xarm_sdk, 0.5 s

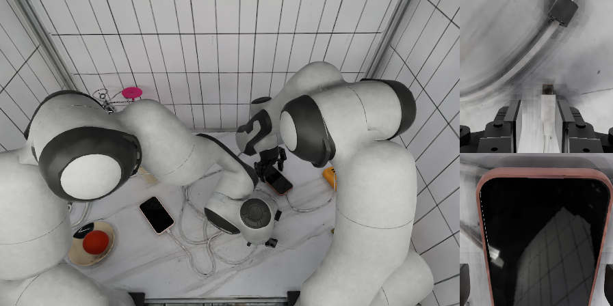R 477 -217 28, -27 -19 -94, 60 -80 0, 85. L 217 -137 30, 19 -10 -98, -49 -87 -1, 23. Camera -111 -49 892, 63 0 -78, -1 -100 -1
right.set_servo_cartesian([477.3, -217.2, 27.7, -179.8, 19.2, 36.7])
right.set_gripper_position(850)
left.set_servo_cartesian([216.8, -137.0, 30.2, -179.6, -12.5, -29.3])
left.set_gripper_position(229)

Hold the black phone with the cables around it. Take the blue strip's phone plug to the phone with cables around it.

right.set_servo_cartesian([483.4, -216.0, 17.6, -180.2, 18.2, 36.5])
right.set_gripper_position(847)
left.set_servo_cartesian([214.1, -142.9, 19.0, -180.0, -12.1, -29.3])
left.set_gripper_position(227)
